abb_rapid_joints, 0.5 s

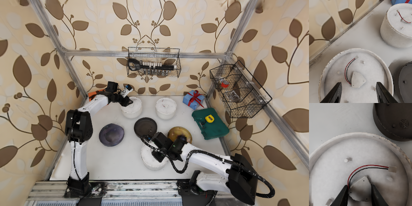R joints 52 69 40 -34 1 1, 172 -84 95, 29 36 -89, 78 -62 1, 35. L joints -13 127 108 -30 27 27, 547 105 149, 47 -57 -67, -77 -64 0, 54. Camera -117 -52 863, 66 -3 -75, -3 -100 2
T_ROB_R: MoveAbsJ [52.4,69.1,39.9,-33.6,1.1,0.8], vmax, fine, tool0;
T_ROB_R: g_MoveTo 35.2;
T_ROB_L: MoveAbsJ [-12.7,126.5,107.7,-29.6,26.8,27.3], vmax, fine, tool0;
T_ROB_L: g_MoveTo 53.8;

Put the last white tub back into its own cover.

T_ROB_R: MoveAbsJ [52.3,69.5,38.2,-32.5,0.9,0.8], vmax, fine, tool0;
T_ROB_R: g_MoveTo 20.5;
T_ROB_L: g_MoveTo 53.5;
